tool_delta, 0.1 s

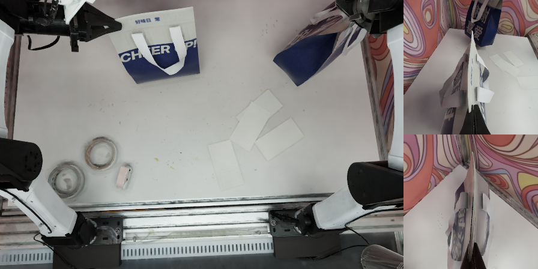R 323 471 341, 37 78 50, 73 9 -68, 2. L -188 500 322, 88 44 17, 21 -4 -98, 2. Camera 773, -1 99 17, 100 1 0

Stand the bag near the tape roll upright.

R486538489478511546498 L497498510489502499498
